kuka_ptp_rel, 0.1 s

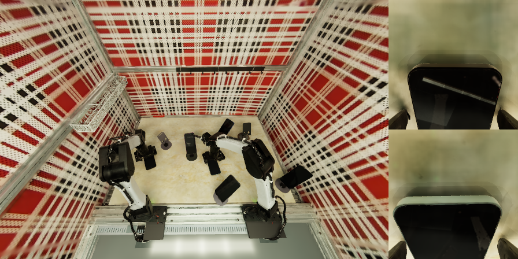R joints 37 123 88 -61 -2 24, 299 -75 17, -9 -3 -100, 22 -98 0, 93. L joints 13 109 67 -44 -1 -11, 336 388 16, 5 3 -100, 41 -91 0, 93. Camera -53 54 799, 63 0 -77, 0 -100 0

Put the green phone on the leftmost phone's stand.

R: PTP_REL {A1 -0.21, A2 -1.26, A3 0.87, A4 -1.84, A5 0.06, A6 0.11}
R: GRIP(93.6)
L: PTP_REL {A1 -0.14, A2 -1.46, A3 1.04, A4 -2.30, A5 0.21, A6 -0.15}
L: GRIP(93.8)
